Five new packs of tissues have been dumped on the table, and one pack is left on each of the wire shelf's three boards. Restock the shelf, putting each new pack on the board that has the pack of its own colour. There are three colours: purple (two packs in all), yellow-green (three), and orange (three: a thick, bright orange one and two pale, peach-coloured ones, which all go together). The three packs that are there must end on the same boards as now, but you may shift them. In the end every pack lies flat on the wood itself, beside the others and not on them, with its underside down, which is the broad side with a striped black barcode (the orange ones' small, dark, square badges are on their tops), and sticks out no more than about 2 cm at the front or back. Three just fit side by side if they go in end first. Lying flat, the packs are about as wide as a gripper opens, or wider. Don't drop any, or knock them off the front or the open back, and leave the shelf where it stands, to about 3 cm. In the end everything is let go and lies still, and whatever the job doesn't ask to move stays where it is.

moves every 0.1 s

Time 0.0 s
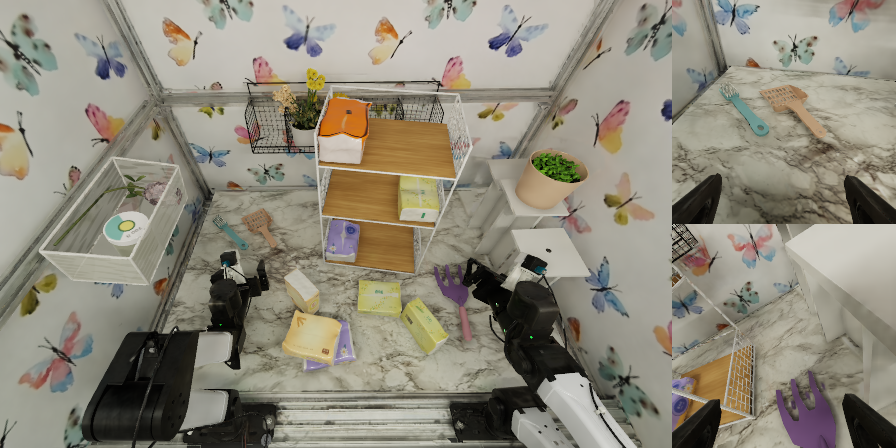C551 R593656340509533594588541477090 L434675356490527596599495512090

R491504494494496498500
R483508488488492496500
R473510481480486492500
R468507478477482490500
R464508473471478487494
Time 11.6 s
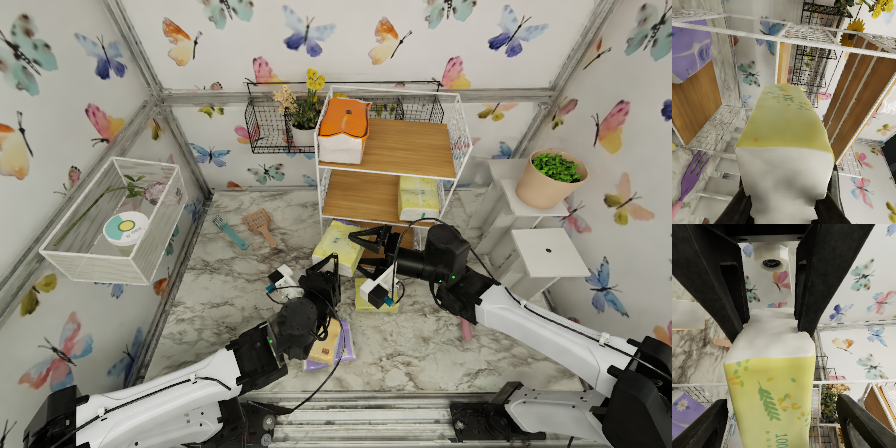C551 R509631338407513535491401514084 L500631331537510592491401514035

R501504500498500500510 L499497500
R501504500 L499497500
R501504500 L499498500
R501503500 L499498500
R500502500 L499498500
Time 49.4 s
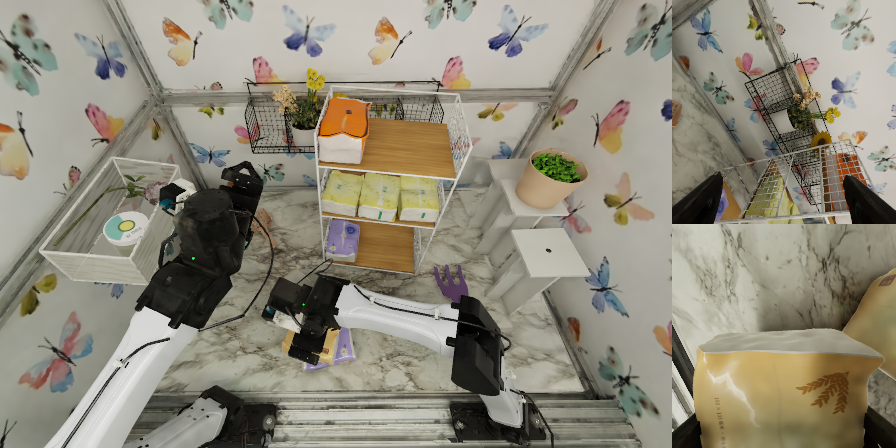C551 R483679306481598504523501597090 L453596354491514599541410517089

R500501500499500499471
R500501500499500499471
R500501500499500499480
R501501500500500499480
R500501500500500499480
R501484500 L510496490495506502500
R501468500 L520493481490512505500
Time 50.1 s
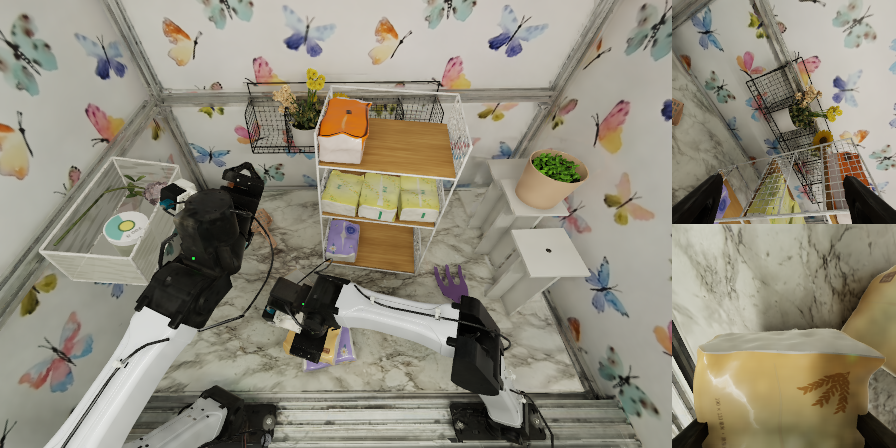C551 R483677306482598503523501597081 L455596353493516598542411518089

R511450503498509505490 L538488464490516509500
R524441505497517508490 L551488452492517512500
R543436507493528512490 L556503447494514514500
R552423509492537518490 L548512449497507515500
R554418510490543523490 L541518453500501513500
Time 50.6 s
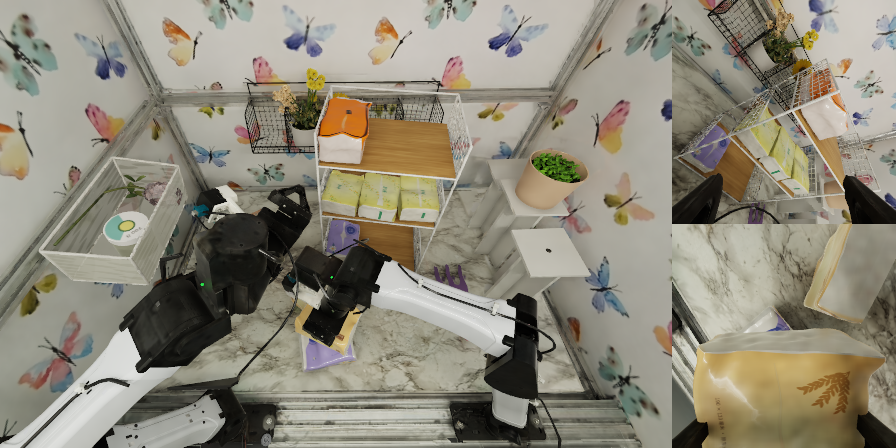C551 R495656310473596506547508588081 L481593333521522595554416507089

R551421511488547526490 L539520456503498511500
R547431513485548527490 L539526459505495510500
R544440515483548527490 L541528462506494509500
R541444516482547529490 L539528466507494507500
R539444517482546530490 L537525469507494504500
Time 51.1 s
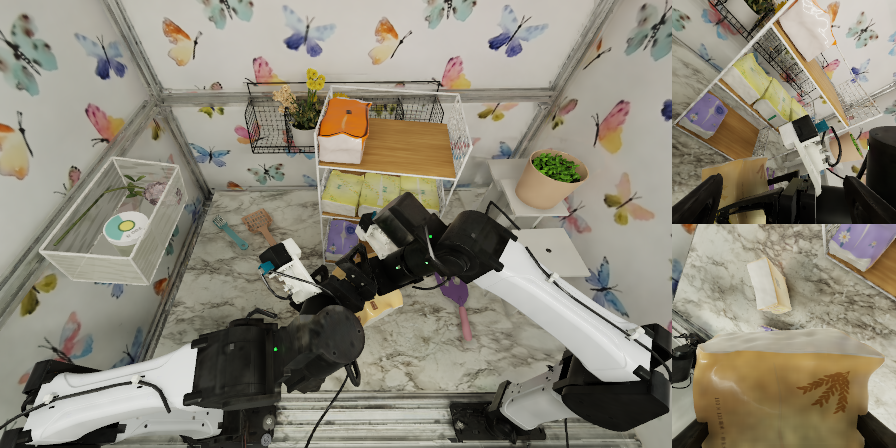C551 R516629318450585517581539543081 L504604313527521594565424498089

R534447515483542531490 L533521472508494501500
R530448514485538530490 L533518473508495499500
R515463508490524523490 L533520474507496500500
R502475503495513516490 L535520474507497500500
R493483500499505511490 L521513484506496500500
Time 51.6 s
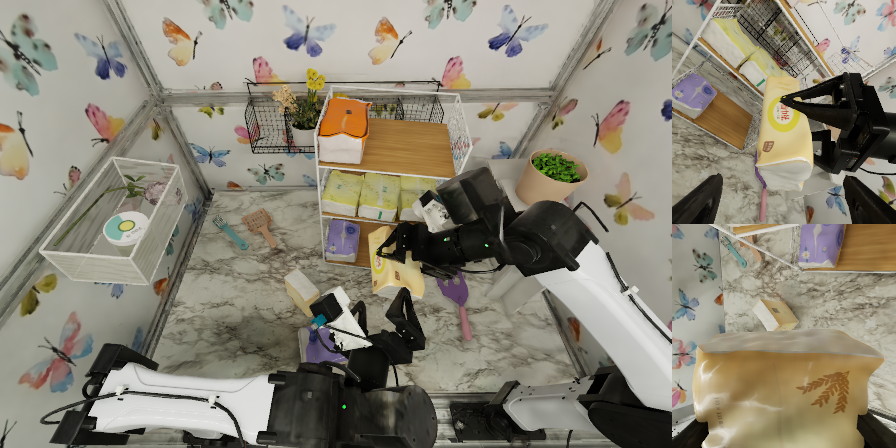C551 R528617323441576527579561503081 L521614301529516594567426492089

R491485500501502509490 L508503493504496499500
R492486501503501508490 L496495501503495498500
R492486501503500507490 L494494502503495499500
R494487501504500506490 L495495502503496500500
R496490500503500504490 L495495502503496501500
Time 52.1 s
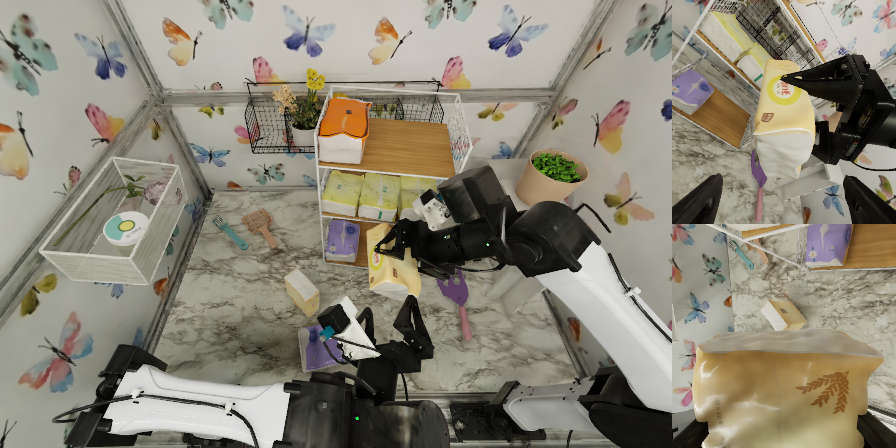C551 R526615324437573528576565502081 L522615300528513595565424492089

R497493500503500503490 L497496502502497501500
R498497500 L498497501
hold
R500503501 L501502500
R501504500 L501503500
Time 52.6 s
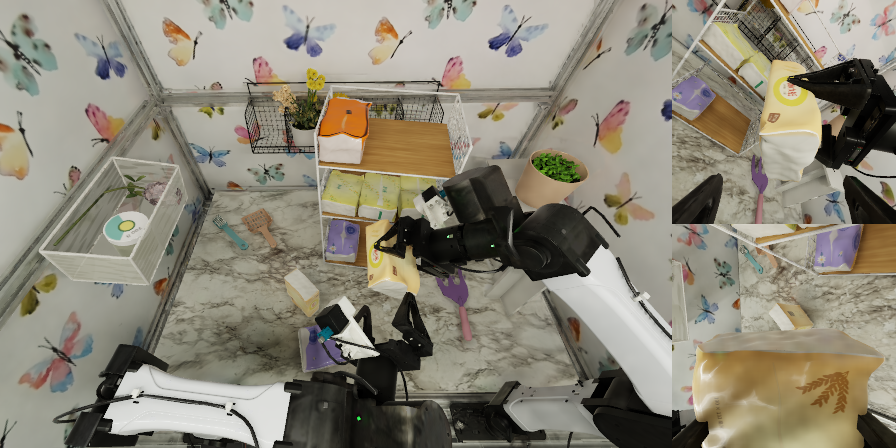C551 R525613324435570530574567503081 L521614300525512596565425492089

R501504500
R501504500
R500502500
hold
hold
L504501511
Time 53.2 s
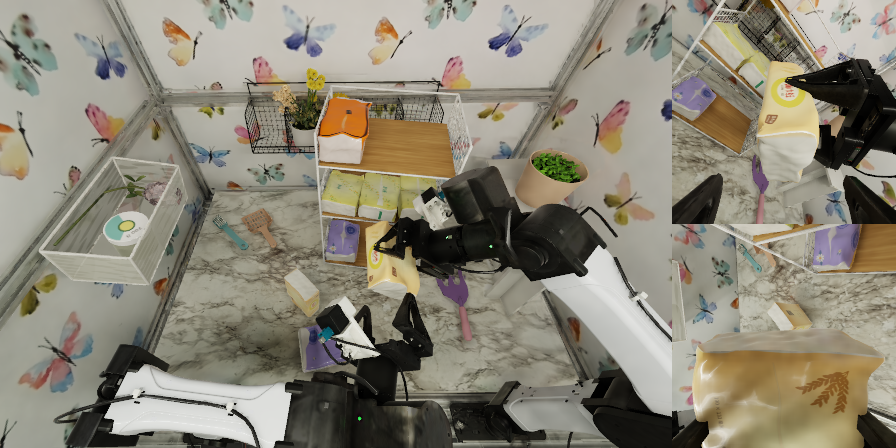C551 R525614323436571529575567503081 L521614300525512596566425492089

L508502521
L511504530
L514504533499503500500
L514502523499505500500
L514501514499506500500
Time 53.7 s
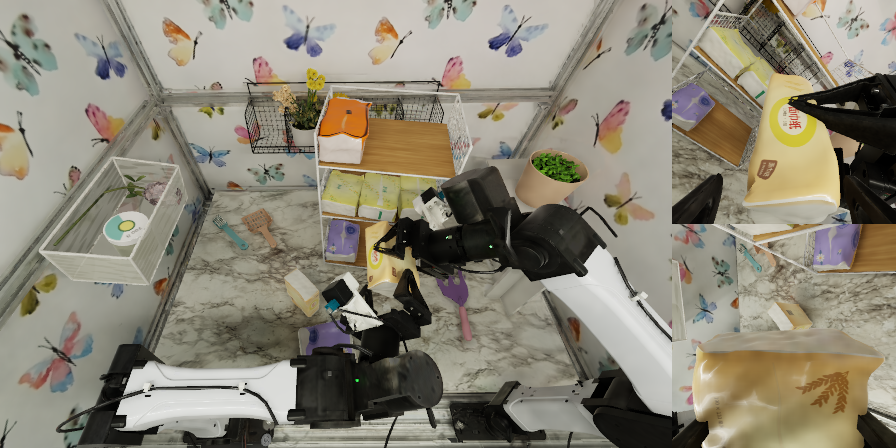C551 R525614323436571529575567503081 L523614311522512597566425494089

L512503505499506500460
L510504502499505501460
L507505501500503501460
L506504500500503500467
L506503500499503500475
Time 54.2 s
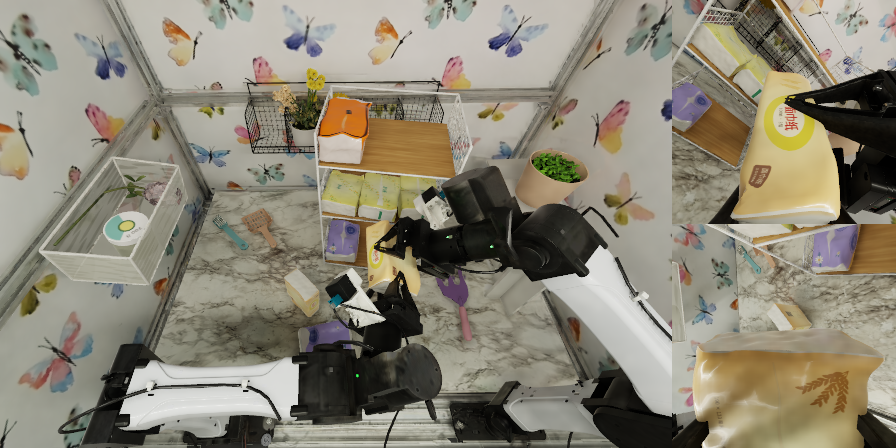C551 R526613324436571530575566503081 L524614312523512597566425494039

L507503500499504500479
L506503500499503500479
L505502500500503500479
R499501500499499500514 L505502499
R499501499499499500510 L505502499
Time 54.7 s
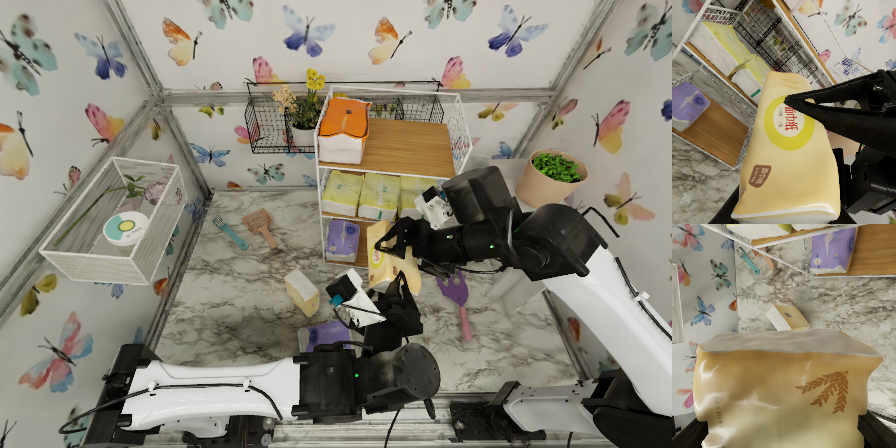C551 R526614324437571530576565503086 L524615312524511596566425493039

R498500499499499501508 L504502499
L502501499
R498499500
R498498500
R509486495
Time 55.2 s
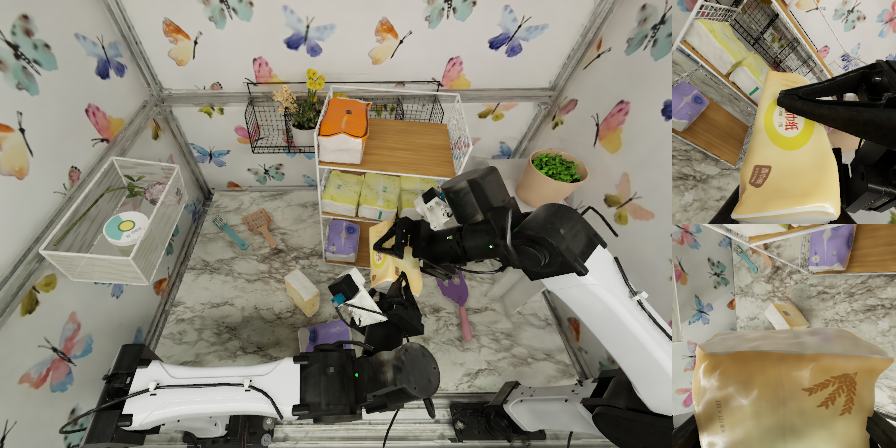C551 R526614323437572530576565502090 L525615312525512596566426492040

R520474490
R530462485
R535456480 L497504500
R539476468505497499500 L496506500499499506490
R540501458507496496500 L496507500500499507490
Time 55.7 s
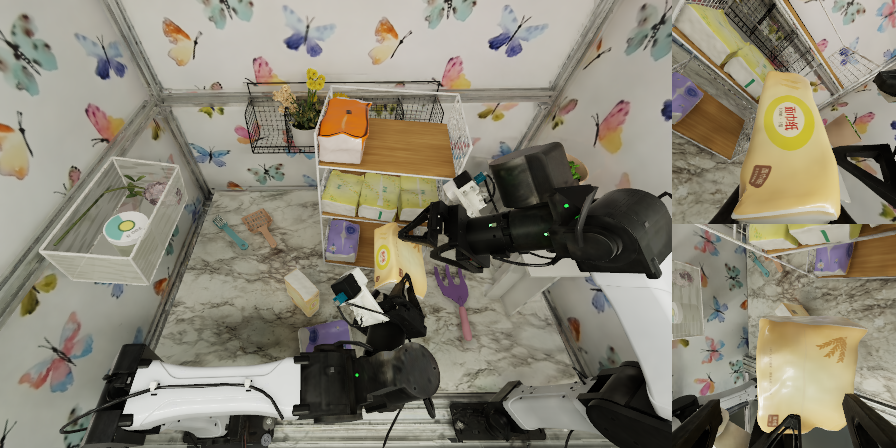C551 R535601318434568531573568505090 L527616312529514595566425491040

R549533448505498490500 L493495505497499491490
R553541448507500489500 L491485511494500475490
R551541456509501489500 L496471517491502462490
R548540464511502489500 L500455521490503453490
R533529483509503490500 L513436524491504451490
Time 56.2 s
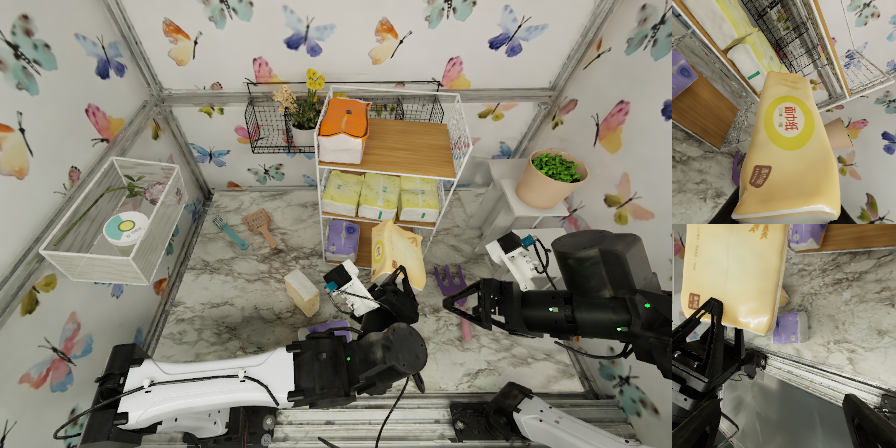C551 R552614295436569533576564513090 L527616317534517592549413498040

R520518497506503491500 L524422526492505452490
R511510507503503493500 L530418526495504458490
R509511508501503493500 L532428526496504466490
R508510506501503494500 L529443523497504475490
R509509505501503494500 L525449522498503480490
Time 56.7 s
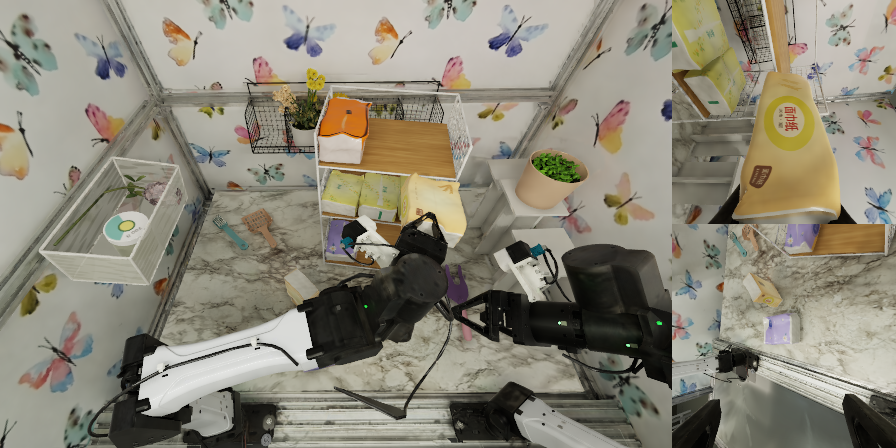C551 R554616295438570536578561515090 L539593327544509590512401504040

R508508504501503495500 L513462514499502485490
R506505502501502496500 L503473507500501488490
R504504500 L496481503500500491490
R503502499 L495482502501499492490
R502501498 L494480503502498492490
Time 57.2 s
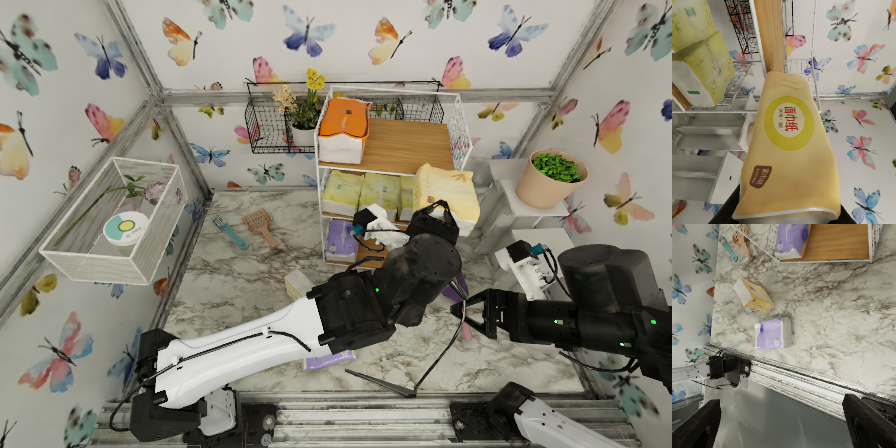C551 R556617296442572538581558514090 L543590329546510588508401507040

R501501497 L493478503502497491490
R500501497 L494479503502497492490
L495481502502498493490
L496489502502498495490
L497496501
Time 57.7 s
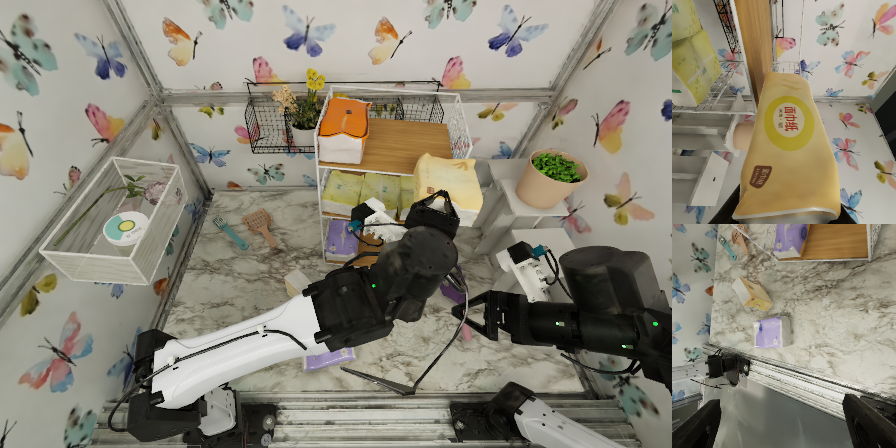C551 R556617296442572538581557514090 L542585330546505589501400505040

L498499501
L499502500
L499503500
L500504500
L500504500
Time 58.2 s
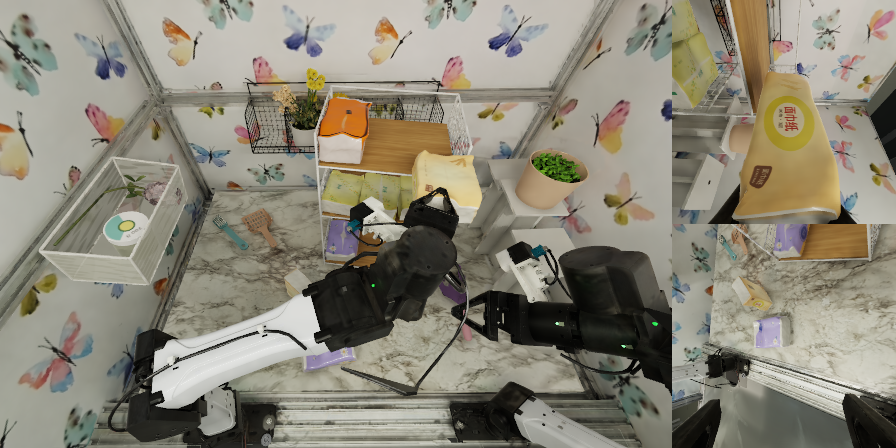C551 R556617296442572538581557514090 L541584330545504589499400504040

L501504499
L500503499
hold
hold
hold
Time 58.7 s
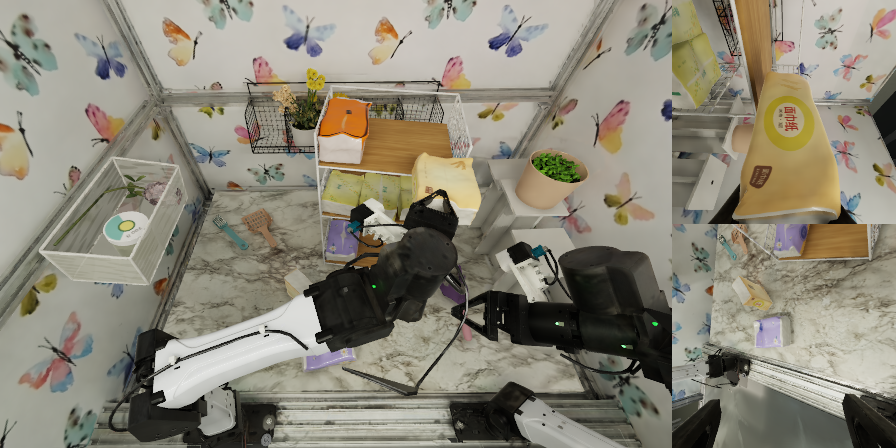C551 R556617296442572538581557513090 L542585330545504589500400505040

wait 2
L497500505
L494502510
L493502517
L493500522
L498496526501503498490
L504496530501504498490
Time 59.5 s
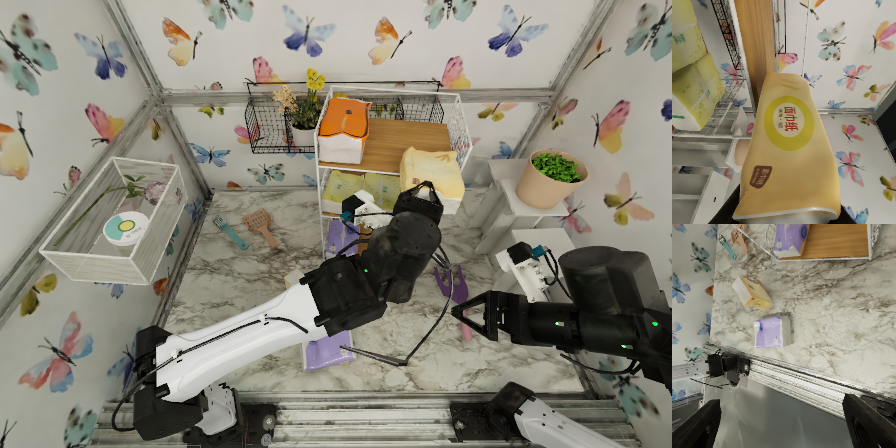C551 R556617296442572538581557513090 L538587339542505591502400505040

L511497533501504499490
L518499534501504499490
L527502532500505499490
L531506528500505499490
L528505524500505499490
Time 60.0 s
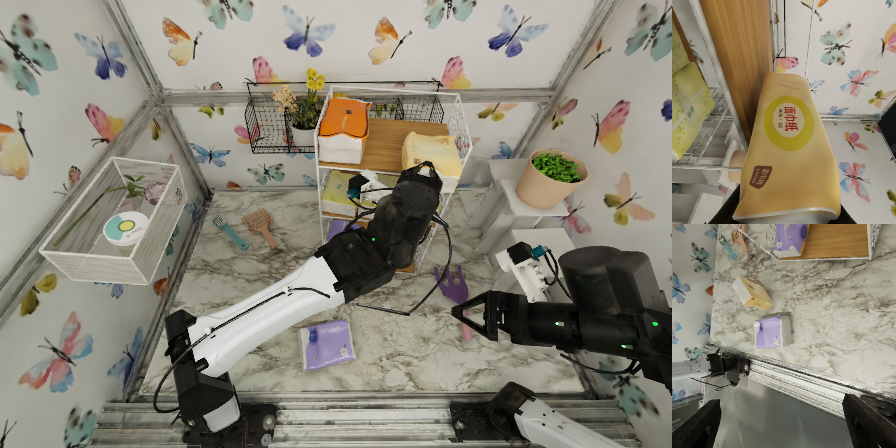C551 R556617296442572538581557513090 L542589352542505591502400505040

L521506520500504499490
L514502516501503499490
L509500512501503499490
L509500508501503499540
L509500506501503499540
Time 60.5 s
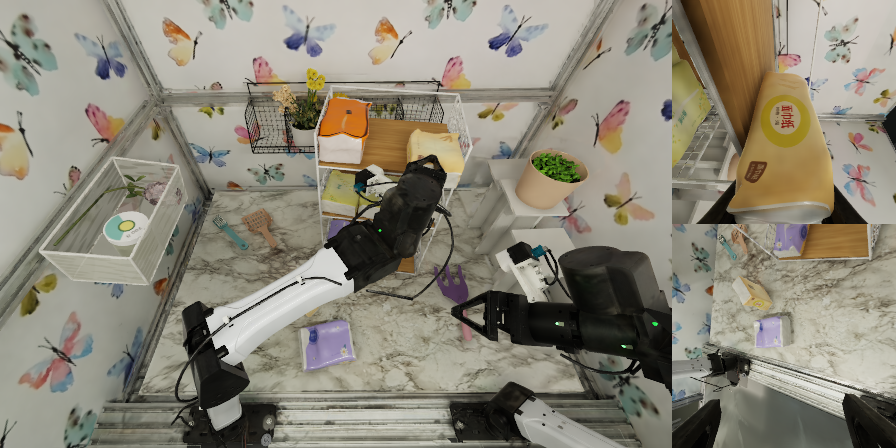C551 R556617296442572538581557513090 L545589357543505590501400505064

L509501505500502499539
L509503504500502500512
L508506504499502501506
L509508505
L508508504
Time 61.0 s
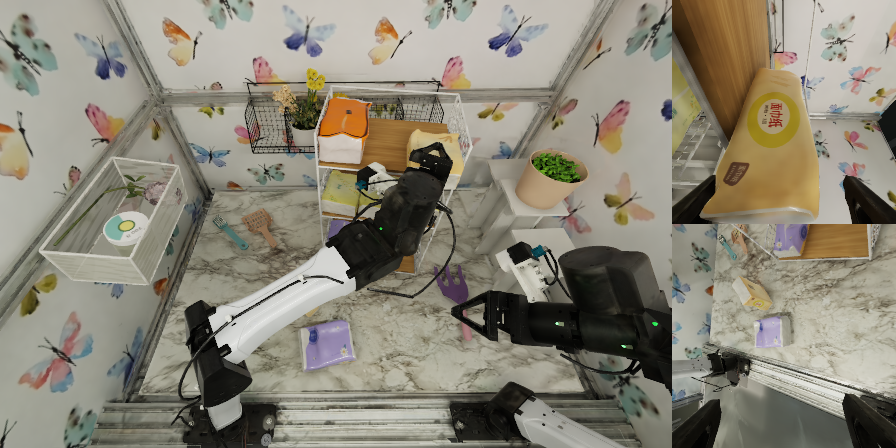C551 R556617296442572538581557513090 L546589357544504590500400504089

L505506503
L500504487500492501500
L496501471500483500500
L493500465501480500484
L492501463500480501484
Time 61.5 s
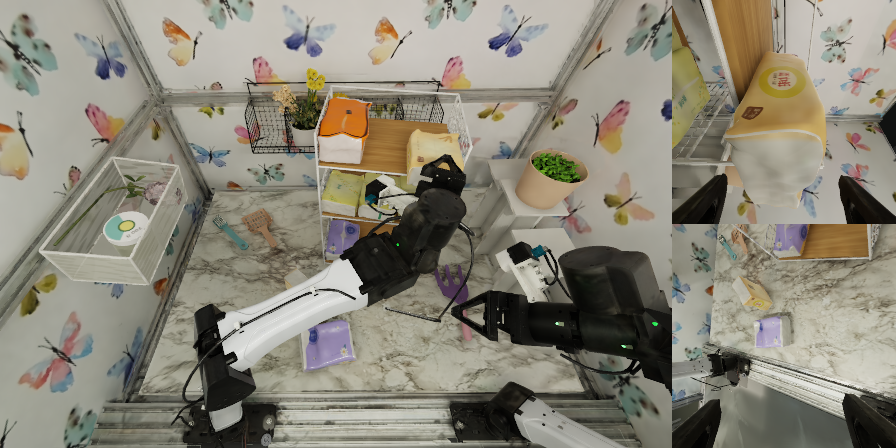C551 R556617296442572538581557513090 L549590349537503593501400503078

L486502481500484500460
L483502495500487500460
L485502502500491500460
L490502500499494500477
L492502500499496500488
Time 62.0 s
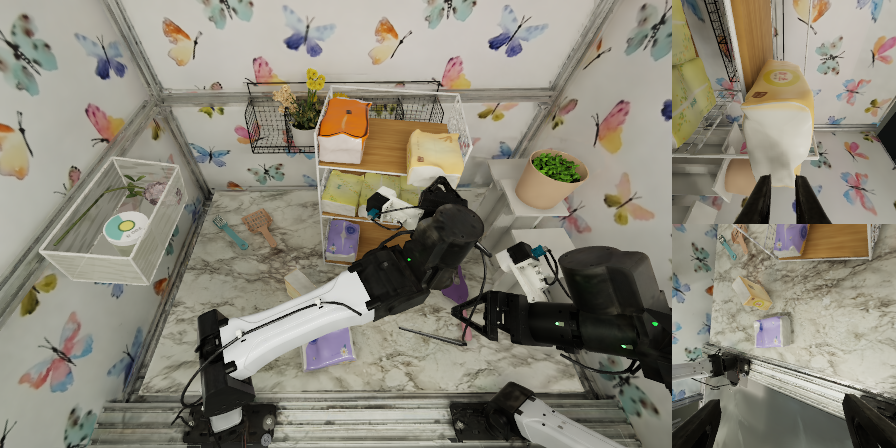C551 R556617296442572538581557513090 L547589346528503596500400503017

L493502499499496500500
L495502499
L496502499
L498502498
L505503506500502501500
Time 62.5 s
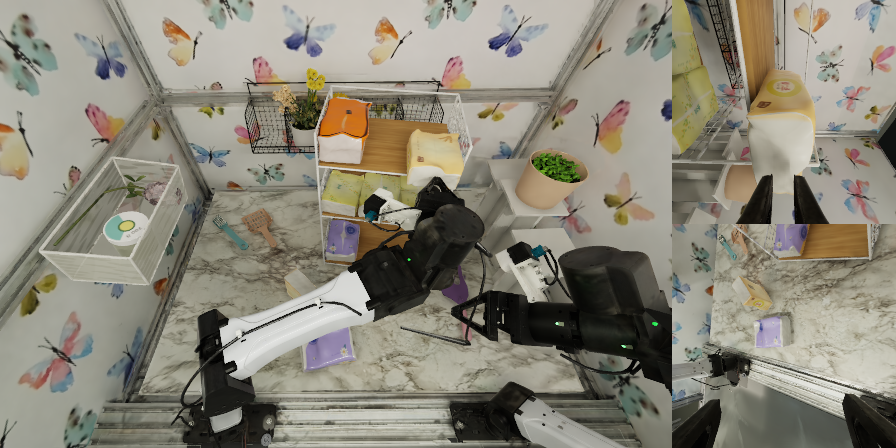C551 R556617296442572538581557513090 L545590346525503597500400503015

L512504514500504501500
L516503527500513500500
L518503539499522500500
L517502538499522500500
L519499531500519500500
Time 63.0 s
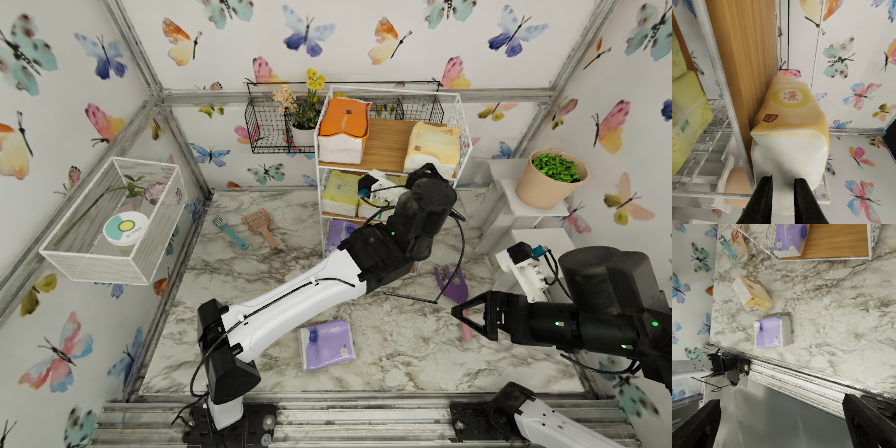C551 R556617296442572538581557513090 L545591359534505594500400505015

L522499513500515500500
L522501502500512500500
L516502498501508501500
L512500498501506500500
L510499499501505500500
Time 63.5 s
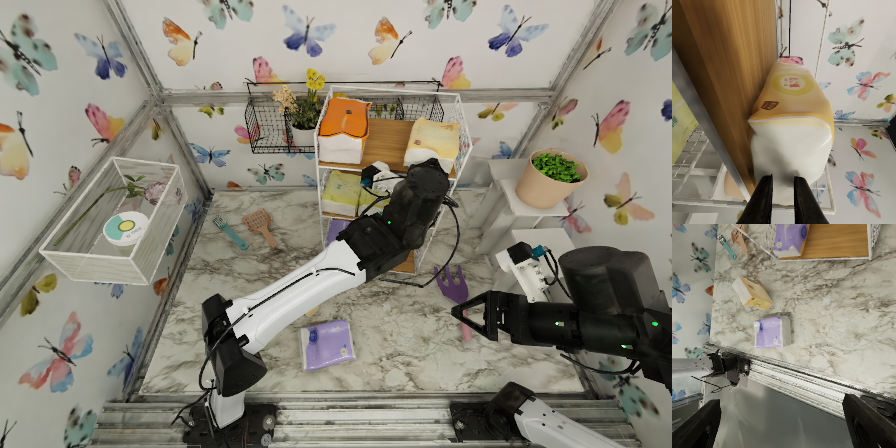C551 R556617296442572538581557513090 L548591361542506591501400506015

L510499500501504500500
L508499500501503500500
L506499500
L502499500
L500497500
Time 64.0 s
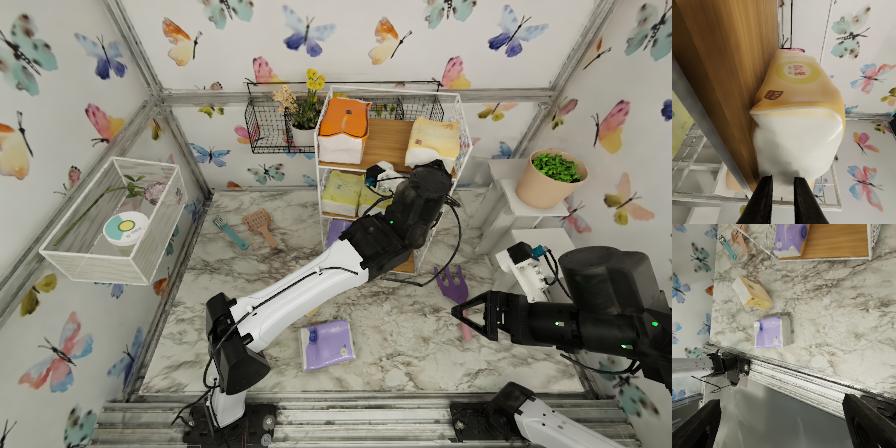C551 R556617296442572538581557513090 L550592361545506589502400506015

L499496500
L499496500
L499497500
L499498500
hold
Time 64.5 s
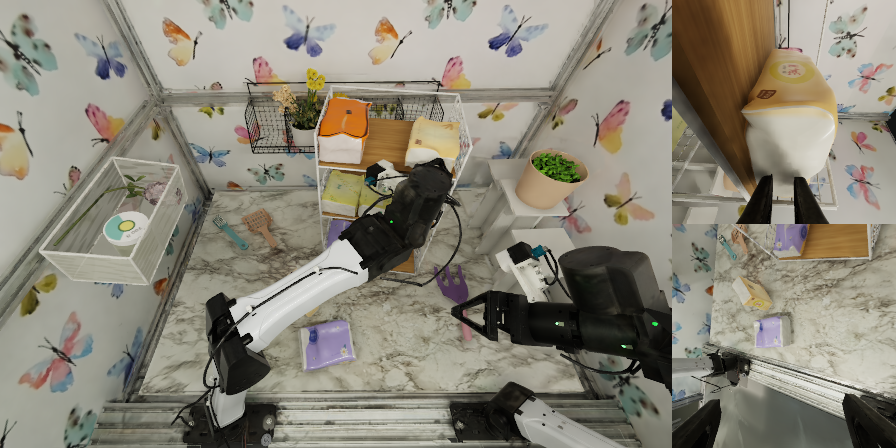C551 R556617296442572538581557513090 L550591361545505589501400505015

hold
hold
L495500478
L491499456
L475513452496500511511
L457515458493499518511
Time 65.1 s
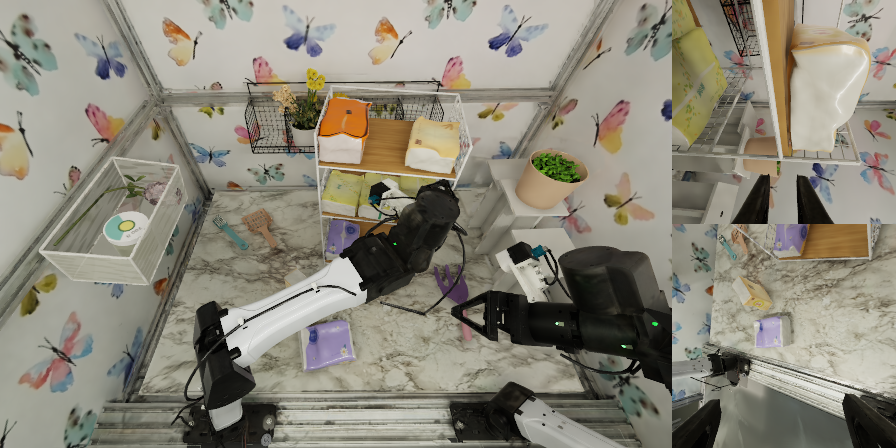C551 R556617296442572538581557513090 L551597350548511587508401508023

L436526476489498526519
L427545489484497534513
L426565493478498539520
L430578491473500541513
L431585486468503540520
